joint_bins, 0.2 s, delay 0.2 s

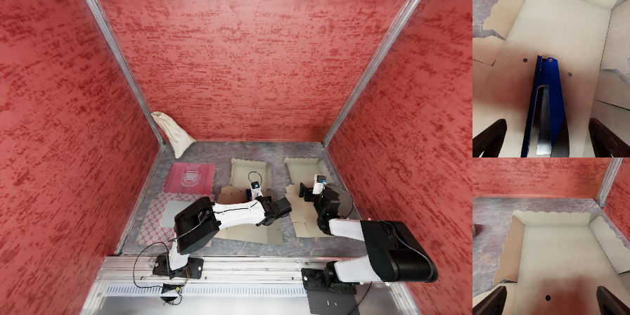R joints 4 90 21 49 5 0, 389 -296 84, 94 -2 -35, -1 -100 5, 88. L joints -64 113 80 -46 -40 -76, 277 -6 75, 64 15 -76, 28 -96 4, 83. Camera -43 67 800, 63 4 -77, 8 -100 1

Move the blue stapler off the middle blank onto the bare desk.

128 128 128 128 128 128 255 128 128 128 127 128 127 238
